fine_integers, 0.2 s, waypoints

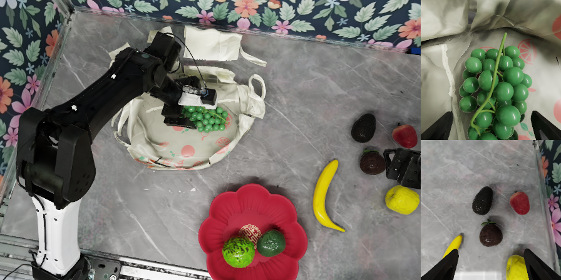R 362 -393 158, 59 -1 -81, -2 -100 0, 80. L 444 92 45, -3 -57 -82, -100 9 -2, 87. Camera 166 1 732, 28 6 -96, 16 -99 -1
36210,-39332,15806,29793,-307,9792,7999,44355,9179,4512,17832,-19637,5800,8747

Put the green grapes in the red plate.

35933,-39466,15627,29882,-288,9570,8060,44061,8700,2973,17724,-19297,5553,4704
